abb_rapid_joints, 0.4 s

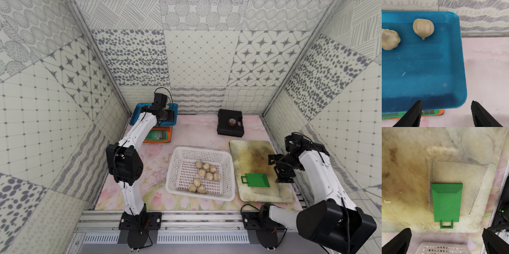R joints -20 74 65 -80 0 70, 189 -371 145, 0 0 -100, -100 1 0, 89. L joints -13 114 110 -46 -4 -8, 522 204 207, 63 -8 -77, -7 -100 5, 64. Camera -46 60 799, 63 0 -77, 0 -100 0
T_ROB_R: MoveAbsJ [-20.1,73.7,64.7,-80.5,0.0,70.3], vmax, fine, tool0;
T_ROB_R: g_MoveTo 89.5;
T_ROB_L: MoveAbsJ [-12.6,114.1,109.6,-45.6,-4.3,-7.6], vmax, fine, tool0;
T_ROB_L: g_MoveTo 63.9;

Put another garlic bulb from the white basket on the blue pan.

T_ROB_R: g_MoveTo 90.5;
T_ROB_L: MoveAbsJ [-24.5,99.9,94.8,-60.2,-5.6,-21.0], vmax, fine, tool0;
T_ROB_L: g_MoveTo 64.6;
